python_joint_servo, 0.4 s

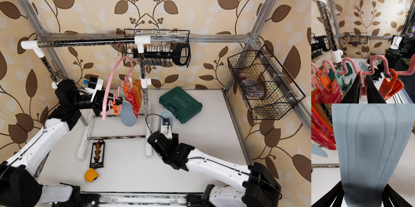R joints 56 72 47 -23 40 38, 266 -98 178, 81 8 -58, 7 -100 -4, 71. L joints -11 77 66 8 76 1, 296 86 397, 6 -100 -1, -100 -6 2, 14. Camera -120 -65 887, 64 1 -77, 1 -100 0
right.servo_j([0.979, 1.262, 0.812, -0.407, 0.694, 0.667])
right.gripper.move(0.071)
left.servo_j([-0.187, 1.351, 1.156, 0.148, 1.318, 0.012])
left.gripper.move(0.014)

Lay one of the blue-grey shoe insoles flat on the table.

right.servo_j([0.758, 1.103, 0.727, -0.571, 0.452, 0.507])
right.gripper.move(0.068)
left.servo_j([-0.187, 1.348, 1.156, 0.147, 1.320, 0.012])
left.gripper.move(0.007)
